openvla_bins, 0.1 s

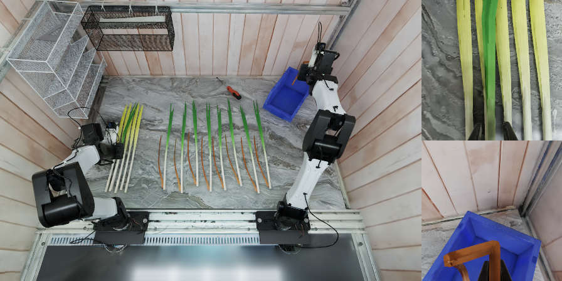R 421 -306 959, 16 -46 88, 98 18 -9, 4. L -399 43 958, 1 1 100, 100 1 -1, 21. Camera 895, 1 -48 -88

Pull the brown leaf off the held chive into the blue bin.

125 138 136 117 126 130 6 137 121 117 128 128 128 58
